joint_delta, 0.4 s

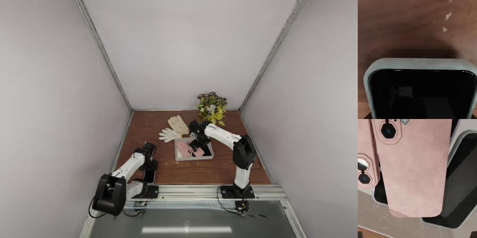R joints 38 109 90 -73 0 6, 272 -82 100, -4 -3 -100, 55 -83 0, 91. L joints -12 66 31 -56 0 -13, 142 277 27, -2 1 -100, 0 -100 -1, 74. Camera -132 59 893, 65 1 -76, 0 -100 -1

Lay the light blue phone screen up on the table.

R500513422603499482499 L501518487541500503482
